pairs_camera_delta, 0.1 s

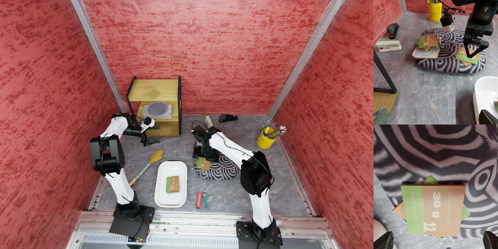R 107 203 862, 3 64 77, 97 15 -16, 86. L -162 56 847, 93 16 33, 9 76 -64, 87. Camera 883, -1 -65 -76

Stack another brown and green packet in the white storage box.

R: position x=-2 y=+5 z=+12 rotation rx=+1.8 ry=+1.4 rz=+0.7 grip=+1 | L: position x=+0 y=+0 z=+0 rotation rx=+0.1 ry=+0.1 rz=-0.1 grip=+1
